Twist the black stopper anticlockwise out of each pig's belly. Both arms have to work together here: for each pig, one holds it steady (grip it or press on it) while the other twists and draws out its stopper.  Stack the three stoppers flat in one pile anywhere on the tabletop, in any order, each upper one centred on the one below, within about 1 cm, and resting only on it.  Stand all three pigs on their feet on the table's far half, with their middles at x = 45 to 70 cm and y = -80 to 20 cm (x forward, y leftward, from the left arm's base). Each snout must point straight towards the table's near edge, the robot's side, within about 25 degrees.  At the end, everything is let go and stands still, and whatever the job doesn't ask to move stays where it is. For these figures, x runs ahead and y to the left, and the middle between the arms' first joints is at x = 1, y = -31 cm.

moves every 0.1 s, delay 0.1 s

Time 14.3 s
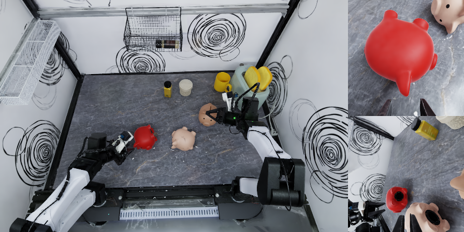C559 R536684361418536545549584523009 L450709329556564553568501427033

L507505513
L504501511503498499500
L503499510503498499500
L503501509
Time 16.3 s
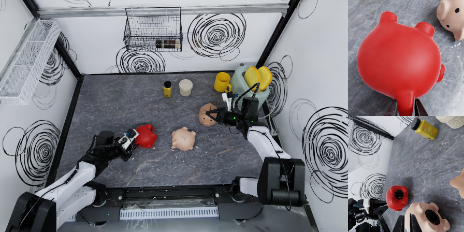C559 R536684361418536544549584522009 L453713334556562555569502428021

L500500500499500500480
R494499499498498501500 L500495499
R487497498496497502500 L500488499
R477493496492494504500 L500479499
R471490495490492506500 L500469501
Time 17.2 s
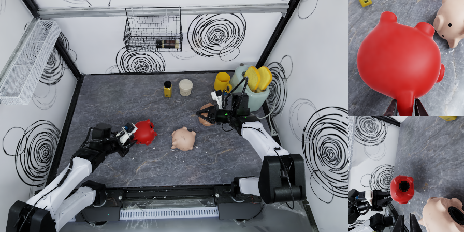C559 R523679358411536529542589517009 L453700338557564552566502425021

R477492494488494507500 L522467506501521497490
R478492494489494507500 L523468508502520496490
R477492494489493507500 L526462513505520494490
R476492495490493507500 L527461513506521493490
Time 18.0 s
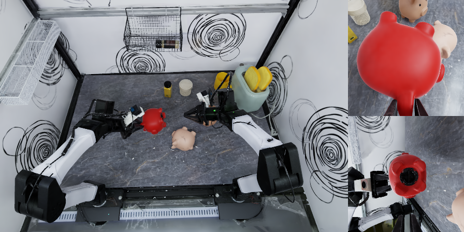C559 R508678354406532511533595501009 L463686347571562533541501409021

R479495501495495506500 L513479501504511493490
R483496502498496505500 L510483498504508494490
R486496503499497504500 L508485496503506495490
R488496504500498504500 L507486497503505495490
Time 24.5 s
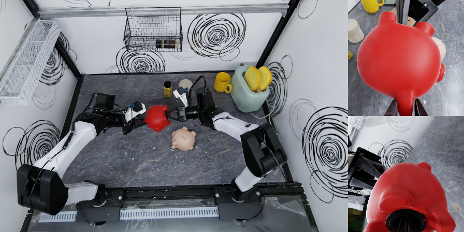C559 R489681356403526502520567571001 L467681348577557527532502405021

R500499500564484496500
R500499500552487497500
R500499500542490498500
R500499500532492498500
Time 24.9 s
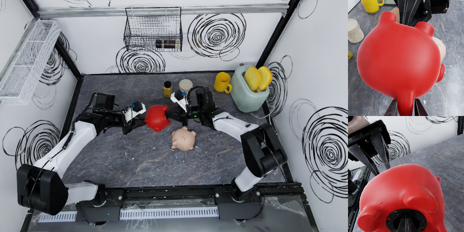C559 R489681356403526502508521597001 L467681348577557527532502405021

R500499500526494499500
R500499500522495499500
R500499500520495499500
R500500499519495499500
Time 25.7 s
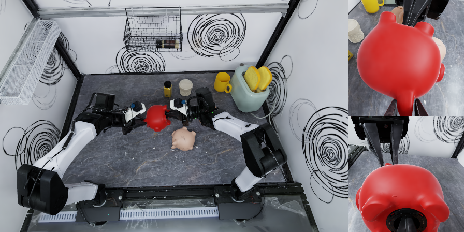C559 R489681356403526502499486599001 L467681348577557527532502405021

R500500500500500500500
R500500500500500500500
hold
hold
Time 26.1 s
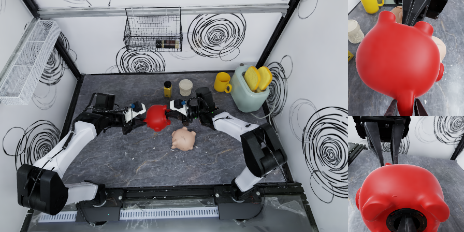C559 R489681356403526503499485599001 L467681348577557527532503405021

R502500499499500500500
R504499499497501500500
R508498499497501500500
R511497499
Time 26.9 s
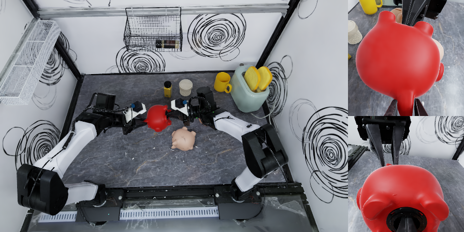C559 R491679355403525501497487599001 L468680347579556526531501405021

R528495499499501498500 L477500515500497519490
R524494493499499497500 L471499522501497525490
R516495487498497494500 L466500526501498529490
R511496484498496491500 L462504524500498531490
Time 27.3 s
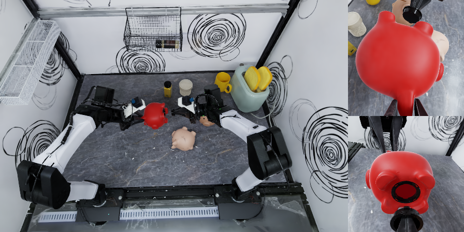C559 R499678358404529505500485599001 L461677353566570527533505406021

R506499480497496487500 L459507522499498533490
R505505477496497483500 L457507521499498534490
R502511471496498479500 L455507521499498534490
R498516464495498477500 L453506522498498534490
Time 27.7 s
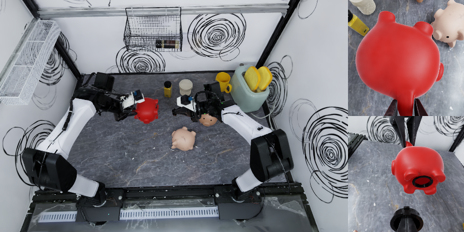C559 R498677356408540503496483599001 L453677359547584526533511406021

R497519460495499475500 L450506522498499534490
R497521459496499475500 L449506522498499535490
R499523459497500475500 L446506521498499535490
R500525458497501475500 L445506521497499535490
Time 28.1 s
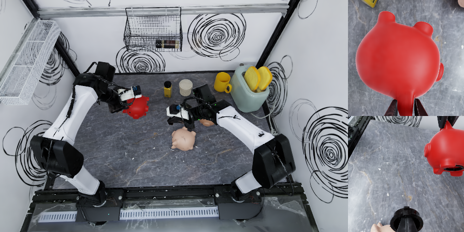C559 R494681344419559499488485598001 L442677367522594525530518406021

R503527458497502474500 L443506521497499535490
R505528457497502474500 L442506521497499535490
R509531457496503474500 L442506520497499535490
R512532458496504474500 L442506520497499535490
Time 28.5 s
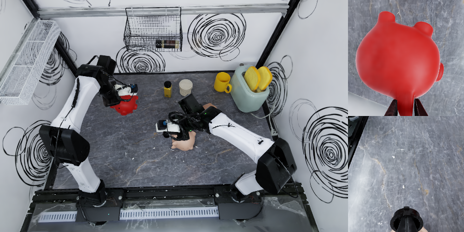C559 R490687331434575498481486597001 L429679374496597522527523406021

R515525471496505480500 L455503513498499528490
R519527471497505480500 L455504513498499528490
R521531468497505478500 L452503514498499530490
R522536461497503475500 L448506518498499533490
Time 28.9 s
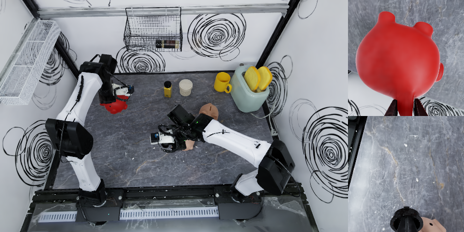C559 R489693323448585501480487597001 L419681377475595520523526406021

R525539458496503473500 L445508519498499535490
R530541465496504472500 L448509519498499536490
R534544469496504471500 L450509518499499537490
R537545473496504470500 L454514515498498537490
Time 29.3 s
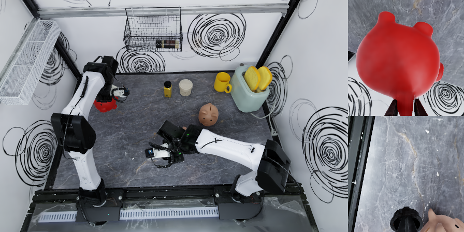C559 R491702311468595501475491596001 L406686382449584517516529406021

R539542476497503470500 L458517512497498538490
R539539481497503470500 L465517511497498538490
R538537486498502471500 L472516509498498538490
R533531490498503478500 L479513507499499531490
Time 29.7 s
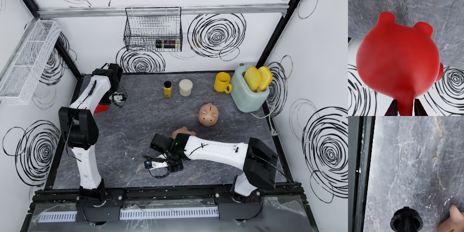C559 R496712307488599501474496596001 L399694384430570512511528404021

R527524493499502485500 L485511505500499523490
R522523495499502490500 L488509504501500517490
R521528494498502492500 L489509503501500514490
R521527493497501492500 L490508501500500512490
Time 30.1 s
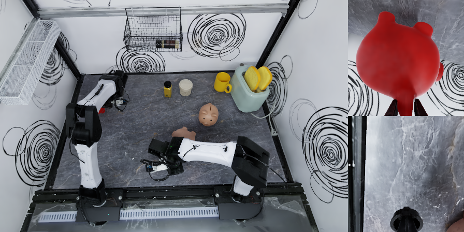C559 R498718307494600502475497597001 L397700385423563513508529405021

R519525493497501493500 L491507501500500512490
R517521494498501494500 L491506501500500511490
R517520494498501493500 L491506501499500511490
R518520493497501493500 L491505500498500511490
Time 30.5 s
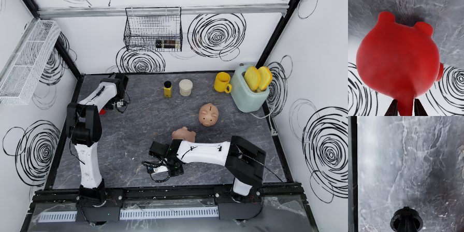C559 R498723307494600502475497597001 L397703385423563513508531405021

R518516493497501493500 L491503500498500511490
R520516492497501493500 L491503499498500511490
R520516492497501493500 L491504498498500511490
R521517492497501492500 L491505498498500511490
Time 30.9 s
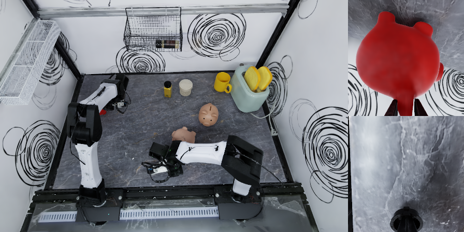C559 R497726307494600502475496597001 L397705386423563514508531405021

R521516492497501492500 L491504498497500512490
R521513492497501492500 L491501499497500511490
R521511492497501492500 L491501498497500511490
R521509492497501492500 L492501498497500510490
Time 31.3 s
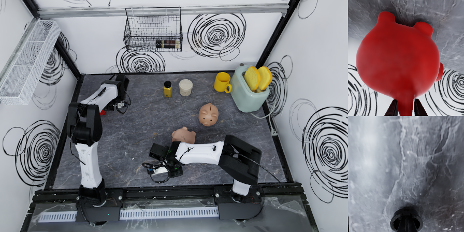C559 R497727307494600502475496597001 L397705386423562514508532405021

R521509492497501492500 L492501498497500510490
R522509492497501492500 L492501497497500510490
R522509491497501492500 L493500497497500509490
R520507492497501493500 L494499497497500507490
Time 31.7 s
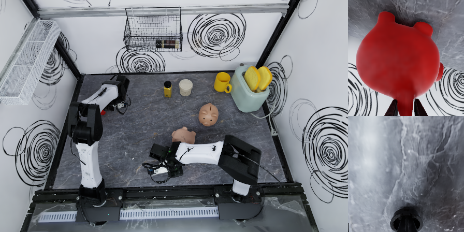C559 R499728306496600501475498597001 L396706386420558513507531405021

R514504495498501495500 L496498498498500505490
R508501497499500497500 L497498498498500503490
R504500498 L499498498
R504500499 L499498498
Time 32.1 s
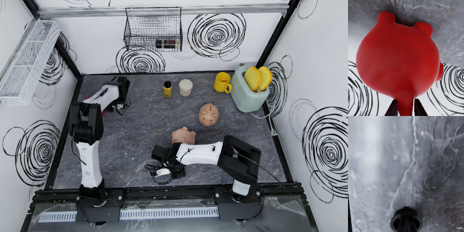C559 R502729305499600500476500597001 L395706385418556512506530405021

R502500499 L499498499
R502500499
R502500499
hold
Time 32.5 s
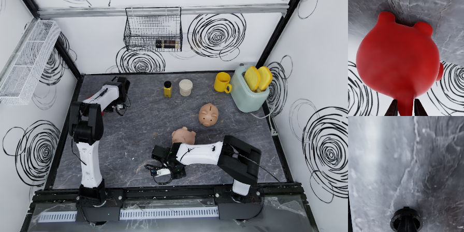C559 R502729305500600500476500597001 L395706385417555512506529404021

hold
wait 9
R500500500500500499514 L501499501501500500517
R500500500500500499507 L501499501501500500517
L500498501501500500514
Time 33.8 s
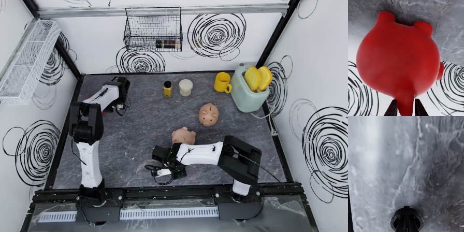C559 R503729305501600500475501597009 L395705385417555512505529404036

R497499501
R494495502501500503500 L505497500
R491490503502500505500 L510494499
R488483505503500508500 L518488498
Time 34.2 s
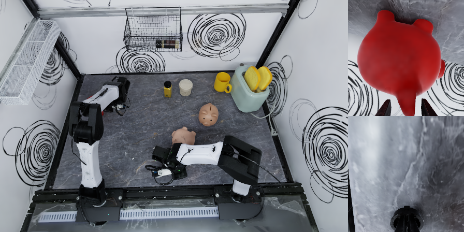C559 R504729305502600500475501597005 L395705385417555512505529404036

R486475506504500511500 L524485496
R487463512507504509500 L524487494502500494500
R491456518508507505500 L520492491503500489500
R493458520508508502500 L515496490503499487500
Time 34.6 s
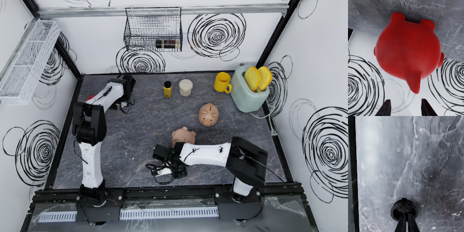C559 R502722306497600503477496597005 L403701386419556516503531405036

R498458526508509500500 L515492490505499484500
R507459530508509498500 L516489490506500483500
R513458534508510497500 L517490490506501482500
R510466527506508499500 L515494493505501485500
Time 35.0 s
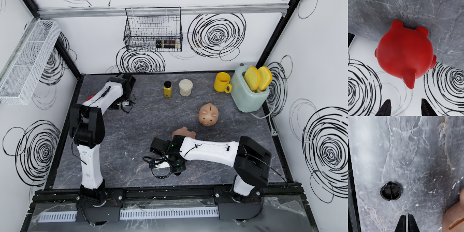C559 R503711314501600510485491598005 L406697384426565518507535407036

R511468528506506499500 L517496495505502485500
R513468530506506499500 L519497494505503484500
R514463536507506499500 L521495493506503483500
R510469530507504500500 L518493495505503486500
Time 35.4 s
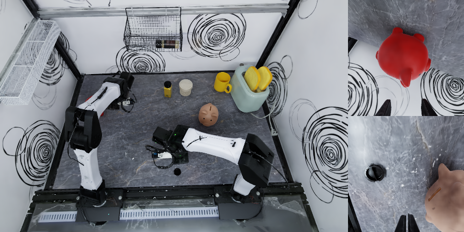C559 R507705321506599512492488599005 L409697382433571521510536407036

R511470530506503499500 L519492496506503485474
R514471532506503498500 L520494495506504485474
R515467539506504498500 L522494493506505483486
R511475532506503498500 L519494496505505486500
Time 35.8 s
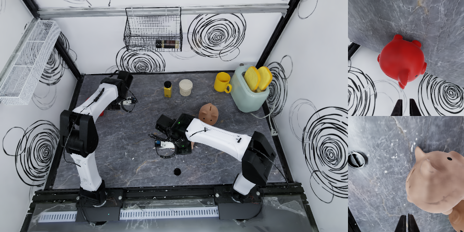C559 R511697329508598516497484599005 L413695380441577526511540409009

R512479532505503496528 L520493497506505485500
R514481533504503495528 L521494496506506485500
R515477541505504495515 L523493494507506483500
R513480535505503497500 L521492497506505486500
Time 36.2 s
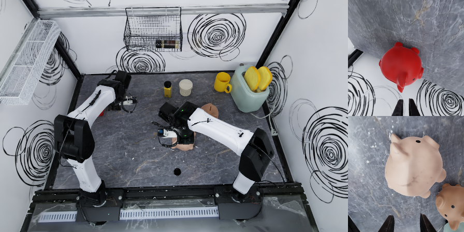C559 R515692339513597518501482598032 L417693378450581531512542410009

R513482534505503496500 L521491498507506485500
R514484536505504495500 L523492497507507484500
R515482544505505494500 L524492494507508483500
R513485536505504495500 L521491497507506486500
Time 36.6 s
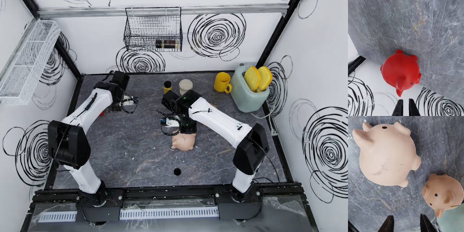C559 R518688349519596520506479597032 L421691377460584537513545412009

R515488536505504494500 L523490499507507486500
R517491537505505492500 L524491498507508485500
R516492543506506492500 L525491496507508484500
R514493537506506493500 L522490497507507486500
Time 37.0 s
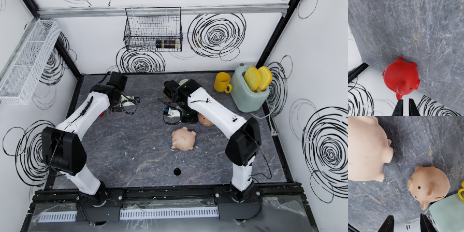C559 R522686359526594522510475596032 L424689375470585542513548413009

R516499528506506492500 L523489499507508486500
R516504521505507492500 L523491499507508486500
R514507519506507492500 L522491498506508487500
R513507519506508493500 L521490498506507488500
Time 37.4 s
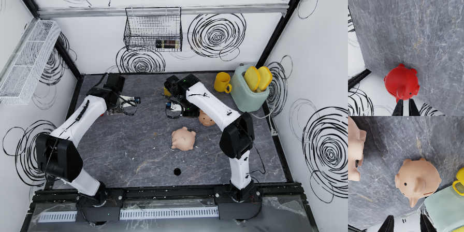C559 R526689365535591522512472595032 L428687374479586547513550415009

R512505519507508494500 L520490499506507488500
R510502517506507496500 L517492500506506490500
R508502515506505498500 L516493500505506490500
R507502514505503499500 L516492500506506490500
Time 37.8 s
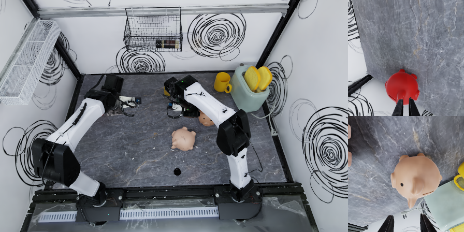C559 R528691367541589521515470594032 L431686373485585550513552416009

R507503513505503500500 L517491499506506490500
R507506513505502500500 L517490499506506490500
R506506512505502500500 L516490500506506491500
R504502511505502500500 L515492501505505492500
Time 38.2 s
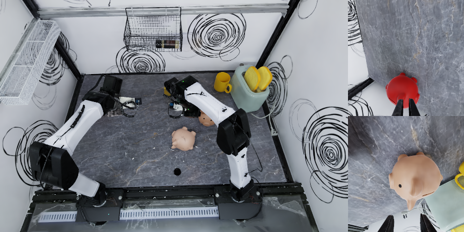C559 R530694368542588521516470594032 L432685372490584553513554417009

R502497512505501500500 L513494501504504493500
R502496511505501500500 L512494502504504493500
R502496511505501501500 L511494502504503494500
R502497510505501501500 L510494502504503494500
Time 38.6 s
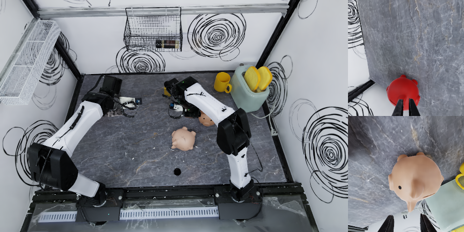C559 R530694368542588522516469594032 L433685372492584553513554417009

R502497509504501501500 L508495501503503495500
R501497506503501500500 L506496501502502496500
R500497503 L503498501
R499498502
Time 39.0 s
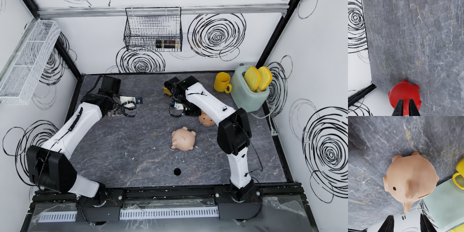C559 R530694370543587524517466593032 L435683373497583556513556418009

R499498502
R499498501
R499499501
hold
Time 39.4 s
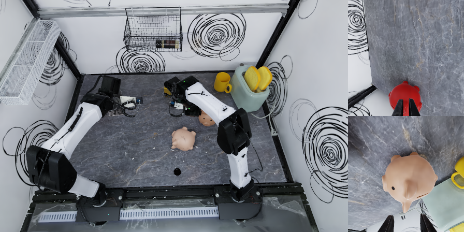C559 R530693371542587524517466592032 L436683373498583556513556418009

hold
R503504503500502501500
R506509505500503501500
R510517507500504501500
R512524507499503501500
R509524503
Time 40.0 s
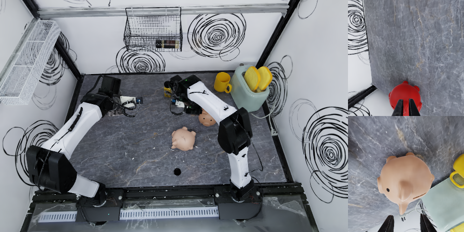C559 R533695373542587525521464591032 L436683373498583556513556418009

R507523501
R505520501
R505521500497499500500
R506519500497498500500
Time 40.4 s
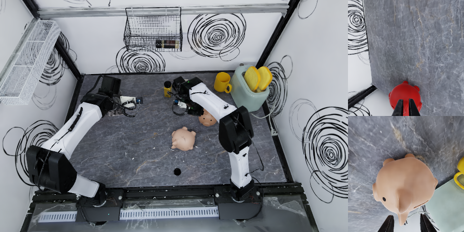C559 R535700375542587524523464590032 L436683373498583556513556418009

R504515499497498500500
R504516498497498499500
R503515497497498499500
R505516497496498499500
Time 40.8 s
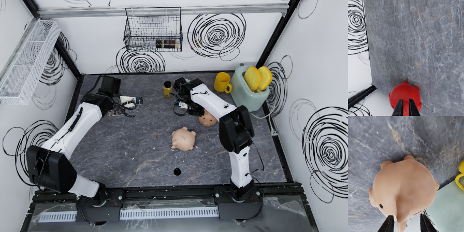C559 R535702376542587525523463590032 L436683373498583556513556418009

R506516497496498499500
R506514497496498499500
R504513496496498499500
R502511495496498499500
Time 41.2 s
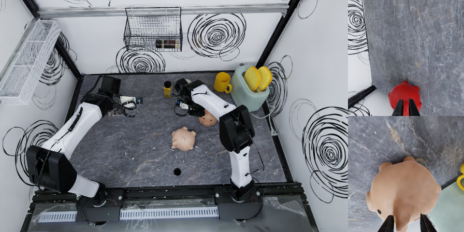C559 R536704376542587525524463590032 L436683373498583556513556418009

R502510495496498499500
R502510494496498499500
R502510494496498499500
R502508495496499499500
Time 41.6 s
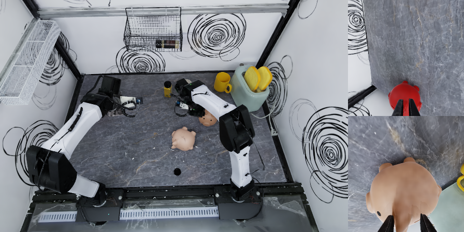C559 R537705376542587524522464591032 L436683373498583556513556418009

R501505497
R500503498
R500502498
R499502498
